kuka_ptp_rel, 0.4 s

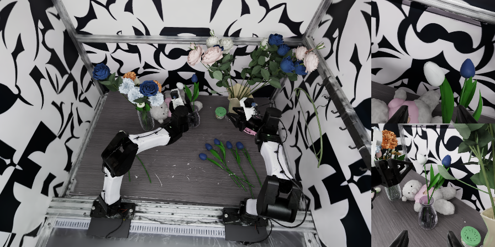R joints -10 79 55 5 -57 -15, 391 -225 293, 66 73 -18, 74 -67 0, 38. L joints -43 116 82 34 -49 -16, 493 16 271, 99 10 -2, 10 -96 26, 49. Camera -164 -40 997, 56 3 -83, 5 -100 0

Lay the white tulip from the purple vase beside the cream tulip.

R: PTP_REL {A1 -0.02, A2 -0.33, A3 -0.11, A4 0.25, A5 -0.17, A6 0.20}
R: GRIP(38.5)
L: PTP_REL {A1 2.61, A2 4.77, A3 7.13, A4 -2.27, A5 2.68, A6 0.01}
L: GRIP(49.6)
